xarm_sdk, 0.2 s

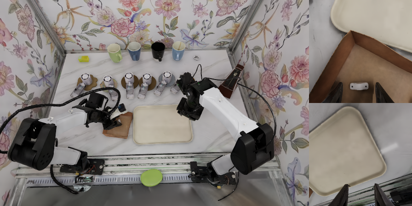R 232 -167 137, 6 4 -100, -40 -91 -6, 39. L 238 173 23, 24 -52 -82, -91 -42 0, 44. Camera -137 -41 878, 50 3 -87, 7 -100 0
right.set_servo_cartesian([232.4, -166.9, 137.2, -176.4, -2.1, -23.9])
right.set_gripper_position(346)
left.set_servo_cartesian([237.9, 172.6, 23.0, -179.8, -34.8, -65.1])
left.set_gripper_position(396)

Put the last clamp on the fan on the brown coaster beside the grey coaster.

right.set_gripper_position(354)
left.set_servo_cartesian([238.0, 173.8, 16.2, -180.9, -33.7, -63.5])
left.set_gripper_position(404)
